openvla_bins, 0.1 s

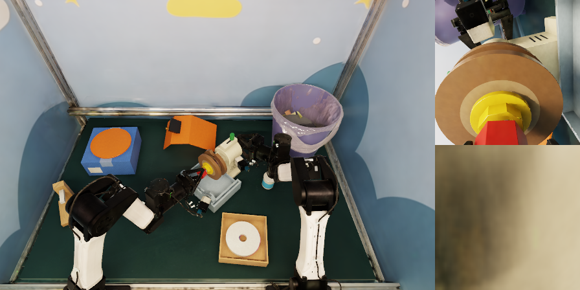R 94 -11 1020, -79 -38 49, -9 -71 -69, 53. L -64 109 921, 70 -49 52, -21 56 80, 51. Camera 882, 2 -64 -76

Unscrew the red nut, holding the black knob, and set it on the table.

128 128 128 128 128 128 32 127 128 128 127 129 127 143
